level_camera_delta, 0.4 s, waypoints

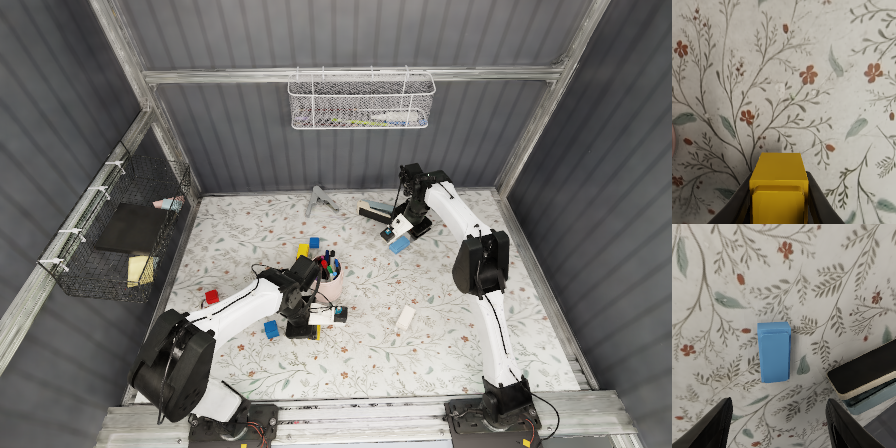R 208 805 628, -10 99 13, -60 -16 78, 68. L -69 830 324, 30 95 -4, -6 -2 -100, 31. Camera 889, -1 77 63, 100 1 0

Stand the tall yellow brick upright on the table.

R500500500500500500499 L598500493502493499487
